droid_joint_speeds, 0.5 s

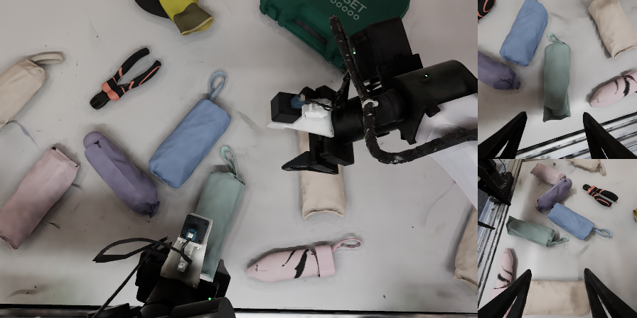R joints 18 105 80 -54 -43 -65, 316 -79 146, -9 69 -72, 99 1 -11, 76. L joints -76 75 46 -43 -27 -53, 137 66 104, 50 -16 -85, -31 -95 0, 79. Camera 160 -4 737, 21 0 -98, 1 -100 0

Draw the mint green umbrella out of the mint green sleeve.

[0.00, 0.00, 0.00, 0.00, 0.00, 0.00, 0.21, 0.00, 0.00, 0.01, -0.01, -0.01, -0.01, 0.18]
